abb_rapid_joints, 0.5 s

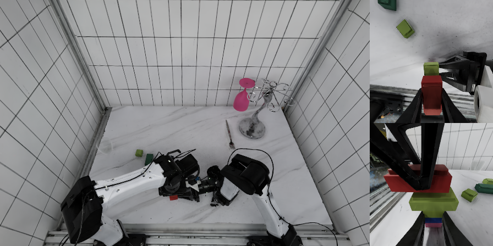R joints 44 134 40 83 -55 -8, 196 85 40, -19 98 -10, 98 19 -1, 31. L joints -54 87 63 -63 -8 -62, 180 102 112, 15 3 -99, 15 -99 -1, 31. Camera -119 47 893, 64 1 -76, 1 -100 0
T_ROB_R: MoveAbsJ [43.5,133.7,40.0,83.2,-55.4,-7.6], vmax, fine, tool0;
T_ROB_R: g_MoveTo 30.8;
T_ROB_L: MoveAbsJ [-53.5,86.6,63.4,-63.5,-8.3,-61.9], vmax, fine, tool0;
T_ROB_L: g_MoveTo 30.9;

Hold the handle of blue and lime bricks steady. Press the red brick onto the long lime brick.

T_ROB_R: g_MoveTo 0.0;
T_ROB_L: MoveAbsJ [-53.8,85.7,62.8,-63.3,-9.2,-62.6], vmax, fine, tool0;
T_ROB_L: g_MoveTo 0.0;
